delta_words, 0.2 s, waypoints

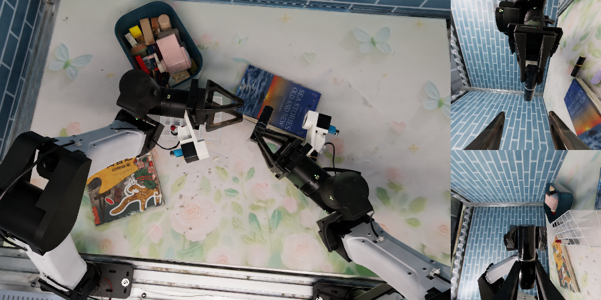R 66 563 163, -73 -1 68, -1 100 1, 19. L 22 560 210, 99 -4 -15, 3 100 -9, 57. Camera 750, 0 97 23, 100 0 0

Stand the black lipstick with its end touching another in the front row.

R right 0 tipnear 1 close 6 L right 14 down 2 away 1 tipaway 5 cw 2 tipleft 1 open 1
